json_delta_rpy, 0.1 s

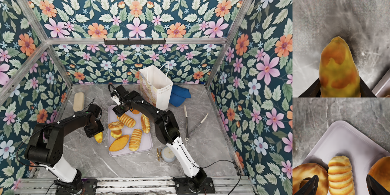R 425 107 95, 29 37 -88, 74 -68 -4, 79. L 299 259 24, 14 4 -99, 52 -85 4, 50. Camera -124 -52 893, 63 -1 -77, -1 -100 0

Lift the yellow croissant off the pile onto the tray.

{"right": {"grip": 0.83}, "left": {"position": {"x": -0.9, "y": 0.0, "z": 0.0}, "rotation": {"roll": 0.0, "pitch": 0.5, "yaw": 0.0}, "grip": 0.74}}
